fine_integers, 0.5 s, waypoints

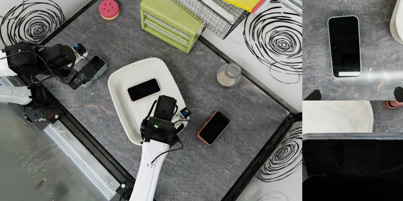R 266 -188 155, 14 -6 -99, -19 -98 3, 76. L 201 231 148, 33 0 -94, 1 -100 0, 93. Camera 187 -200 902, 18 17 -97, 68 -73 0
26580,-18830,15524,30741,-2889,2228,7566,20140,23140,14786,-30963,-95,-5260,9349

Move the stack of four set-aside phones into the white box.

30134,-11948,14358,30165,-5859,3487,6164,20164,23111,14802,-30961,-65,-5277,9362
